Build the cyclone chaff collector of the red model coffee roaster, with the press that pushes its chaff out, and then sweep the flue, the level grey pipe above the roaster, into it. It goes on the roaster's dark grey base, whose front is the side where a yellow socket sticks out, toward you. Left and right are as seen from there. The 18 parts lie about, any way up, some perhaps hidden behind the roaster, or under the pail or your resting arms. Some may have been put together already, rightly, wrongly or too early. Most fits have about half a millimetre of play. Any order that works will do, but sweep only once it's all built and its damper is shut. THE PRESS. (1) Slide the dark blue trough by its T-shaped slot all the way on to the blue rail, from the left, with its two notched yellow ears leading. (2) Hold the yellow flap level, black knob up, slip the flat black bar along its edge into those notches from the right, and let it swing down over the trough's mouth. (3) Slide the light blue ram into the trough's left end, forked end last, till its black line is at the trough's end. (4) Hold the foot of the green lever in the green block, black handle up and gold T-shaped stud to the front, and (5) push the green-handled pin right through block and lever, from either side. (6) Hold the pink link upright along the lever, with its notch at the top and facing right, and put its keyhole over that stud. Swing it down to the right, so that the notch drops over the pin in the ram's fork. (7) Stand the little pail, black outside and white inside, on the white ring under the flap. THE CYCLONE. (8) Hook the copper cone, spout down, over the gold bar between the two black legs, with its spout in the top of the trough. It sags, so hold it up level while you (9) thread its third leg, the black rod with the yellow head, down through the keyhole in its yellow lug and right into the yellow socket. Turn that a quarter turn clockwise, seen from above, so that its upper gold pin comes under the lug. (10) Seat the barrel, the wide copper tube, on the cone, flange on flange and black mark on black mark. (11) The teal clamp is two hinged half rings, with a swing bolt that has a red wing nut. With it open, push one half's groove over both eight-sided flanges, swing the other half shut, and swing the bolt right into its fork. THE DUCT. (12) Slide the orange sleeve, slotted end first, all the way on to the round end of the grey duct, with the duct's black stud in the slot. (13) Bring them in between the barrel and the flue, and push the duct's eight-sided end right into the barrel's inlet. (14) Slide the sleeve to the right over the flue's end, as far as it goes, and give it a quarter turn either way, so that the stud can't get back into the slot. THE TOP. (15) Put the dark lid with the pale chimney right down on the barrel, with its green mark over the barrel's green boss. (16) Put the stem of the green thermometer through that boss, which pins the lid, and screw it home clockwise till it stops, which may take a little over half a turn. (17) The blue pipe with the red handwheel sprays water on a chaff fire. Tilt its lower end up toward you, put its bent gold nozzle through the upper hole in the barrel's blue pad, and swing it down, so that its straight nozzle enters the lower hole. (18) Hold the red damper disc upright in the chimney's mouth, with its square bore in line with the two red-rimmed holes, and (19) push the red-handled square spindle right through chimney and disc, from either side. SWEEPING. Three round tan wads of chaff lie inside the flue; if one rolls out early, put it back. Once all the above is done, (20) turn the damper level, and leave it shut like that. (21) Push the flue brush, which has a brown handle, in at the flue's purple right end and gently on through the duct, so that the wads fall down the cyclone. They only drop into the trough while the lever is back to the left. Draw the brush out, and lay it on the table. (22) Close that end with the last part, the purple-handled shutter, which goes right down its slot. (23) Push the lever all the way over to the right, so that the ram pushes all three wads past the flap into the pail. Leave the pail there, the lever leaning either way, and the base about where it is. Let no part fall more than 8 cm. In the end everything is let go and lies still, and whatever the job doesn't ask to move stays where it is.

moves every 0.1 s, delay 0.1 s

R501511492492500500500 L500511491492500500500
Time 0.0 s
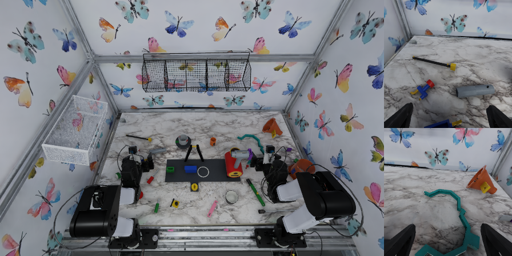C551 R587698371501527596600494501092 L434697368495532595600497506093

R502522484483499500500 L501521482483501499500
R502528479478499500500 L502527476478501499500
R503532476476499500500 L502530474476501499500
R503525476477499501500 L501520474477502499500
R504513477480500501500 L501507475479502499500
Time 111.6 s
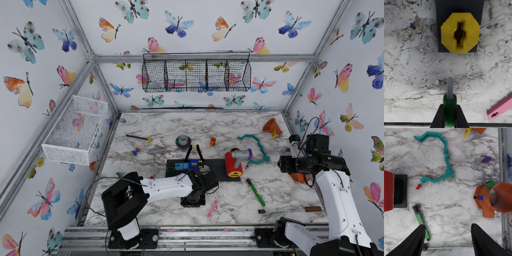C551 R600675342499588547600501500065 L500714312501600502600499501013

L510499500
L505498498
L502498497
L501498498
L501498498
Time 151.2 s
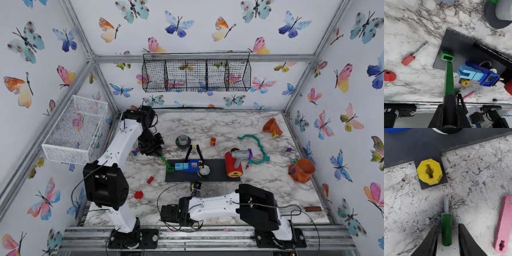C551 R502717312515586549596499473030 L462677355527596498589476540016

R498503499
R498503499
R498503499
R499503499
R499502499
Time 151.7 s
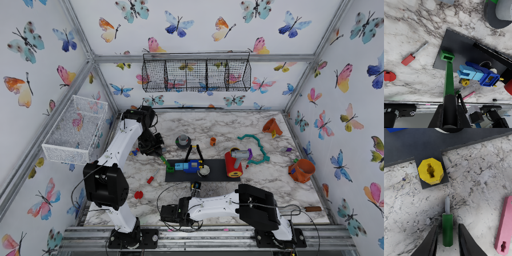C551 R502718312515586549596499474030 L462677355527596498589476540016

R499501499
hold
hold
R500500499500500500477
R500500500500500500477
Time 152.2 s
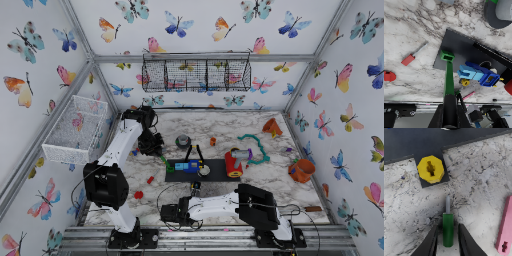C551 R502718312514587548596498474018 L462677355527596498589476540016

R500500500500500500489
R500500500500500500495
R500500500500500500495
R500500500500500500495
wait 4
L498505502
L496511503501500499490
L495515502
L494515502501500499490
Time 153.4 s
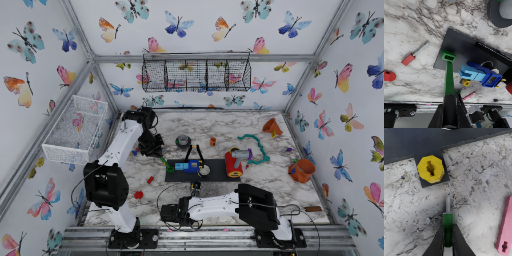C551 R502718312514587548596498474013 L462680354527596496588477540016

L496507504
L498502505
L500499505
L500499503
R506488499500500497490 L500499502
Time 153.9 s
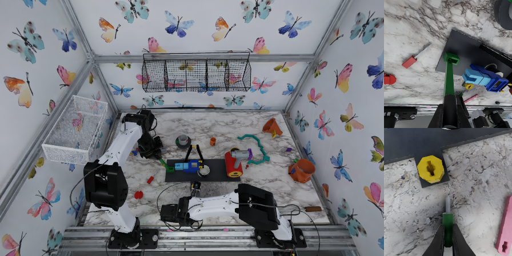C551 R502718312514587548596498474013 L461682354527596496588477541016

R511475498500500494490 L500499502
R504471499500500498490 L500499502
R492468500501500504490
R478469508501498510490
R467469515501496514490
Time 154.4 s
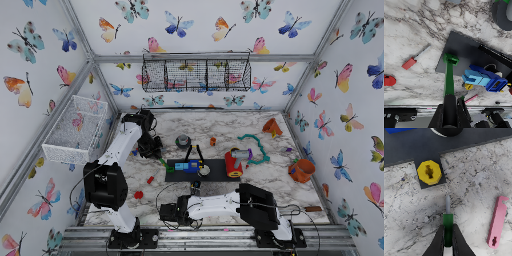C551 R502715312517586547596495474013 L461682354528596497588476540016

R459467521501494517490
R464471519501494516490
R462474520501493516490
R459475521501491516490
R452473526501490518490
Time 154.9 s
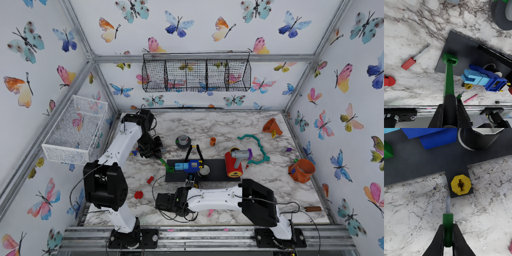C551 R492711319504588548598507479013 L461682354528596497588475540016

R458476522502491516490
R459485523502490513490
R459494524502489512490
R457498528501488512490
R465498523501491510490
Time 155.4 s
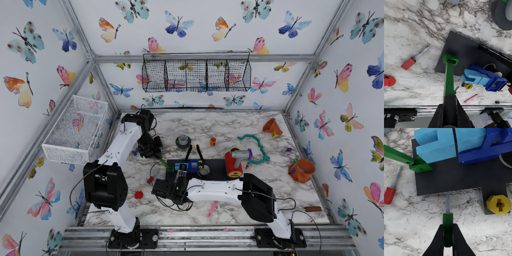C551 R480708328488587547597519489013 L461682354528596497588475540016

R470499519501491508490
R473500515502492507490
R477499511502493506490
R480500512502495506490
R481498512501495506490
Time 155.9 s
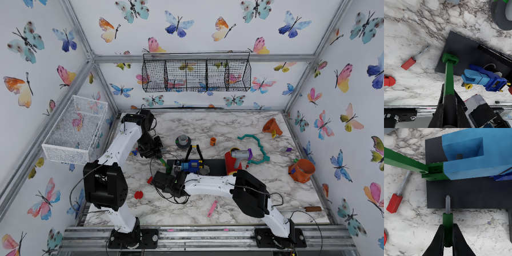C551 R475712335482587545598522497013 L461682354528596497588475540016

R481495511501496506490
R482493509502497506490
R484492506502498505490
R486494506502498505490
R487496507502499505490
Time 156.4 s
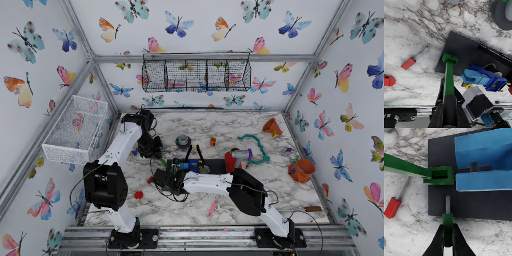C551 R473715337480587544598522500013 L461682354528596497588475540016

R489498508501499505490
R490500509501500504490
R490499508501500504490
R490497506502500504490
R490496504502499504490
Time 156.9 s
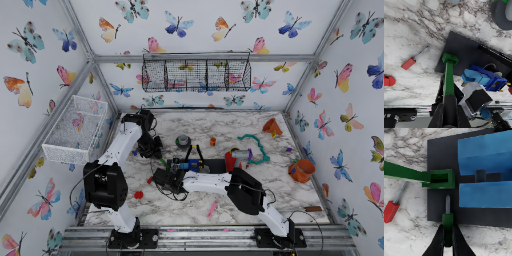C551 R473716339480587544597522500013 L461682354528596497588475540016

R491496504501499504490
R491496504501499504490
R491496503501500504490
R492496503501500504490
R494496502501500503490
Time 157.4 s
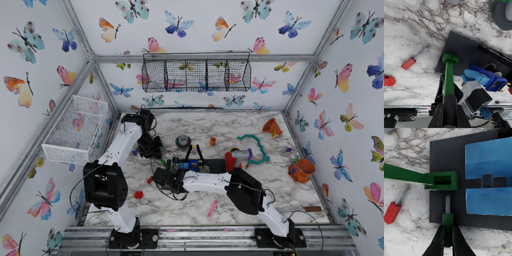C551 R472716339479587545597524501013 L461682354528596497588475540016

R495496501
R497497501
R498497500
R499498500
hold
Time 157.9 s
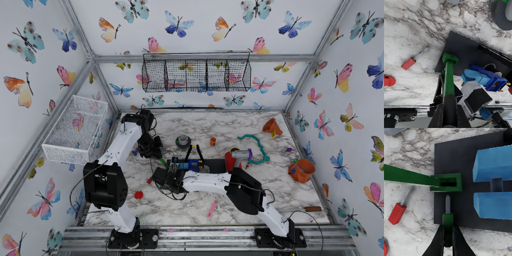C551 R470716340477586545597526501013 L461682354528596497588475540016

hold
L500500502496493499490
L500501503493486497490
L501503504493487498490
L502508501493491499490
L502510499494495499490
L502509499495497499490
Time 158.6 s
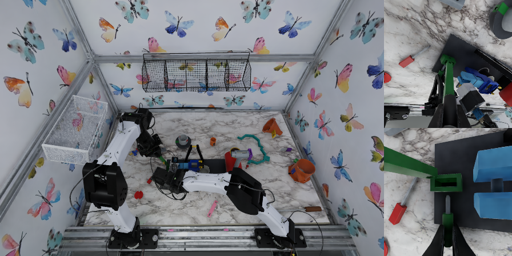C551 R470716340477586545597526501013 L461681356530595499583474549016

L502509499496499500490
L502509499496499500490
L502509499496499500490
L502509498496500500490
L501507498497500500490
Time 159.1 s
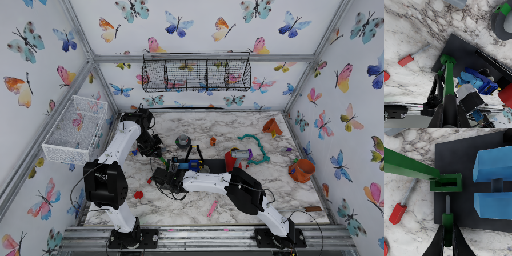C551 R470716340477586545597526501013 L461682356530595498582475551016

L501504498
L501502498
L501502499
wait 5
L501501499
L502501498500501500490
L501501498
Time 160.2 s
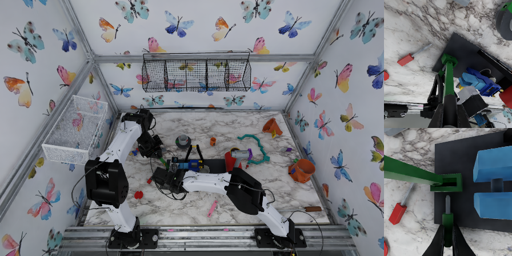C551 R470716340477586545597526501013 L461683355530595496582476552016

hold
hold
L501498500
L501498500
L501498500
L501498500
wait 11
L500499501
L501499502
L501500501
L502500501
hold
L501500500
